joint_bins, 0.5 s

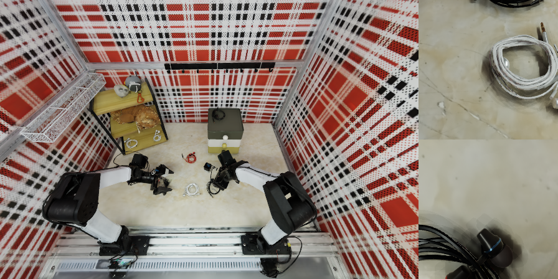R joints 28 95 51 -26 -14 -35, 285 -110 30, 17 37 -91, 90 -44 -1, 52. L joints -3 98 43 -22 60 78, 274 141 62, 6 -87 -50, -100 -4 -4, 86. Camera -51 -69 794, 64 0 -77, -1 -100 -1

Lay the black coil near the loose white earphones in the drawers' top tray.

129 134 124 138 128 129 156 121 136 139 107 128 148 255
